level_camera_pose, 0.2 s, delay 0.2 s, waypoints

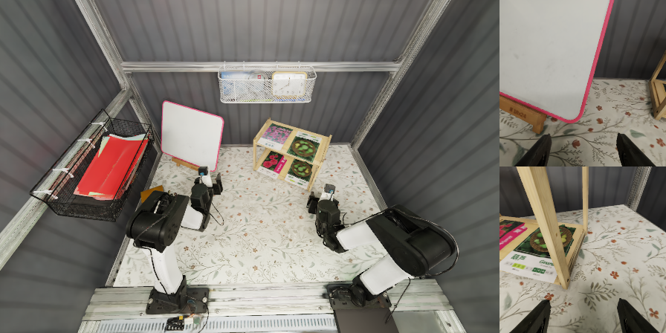R 305 718 414, 21 34 92, 97 1 -23, 63. L -179 685 504, 5 16 99, 100 -6 -4, 63. Camera 795, -1 78 63, 100 1 0
R576679354521534592597501477063 L455671376505516599600494496063

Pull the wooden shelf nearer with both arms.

R571678354534525591594501465054 L473674382523516596597498477054
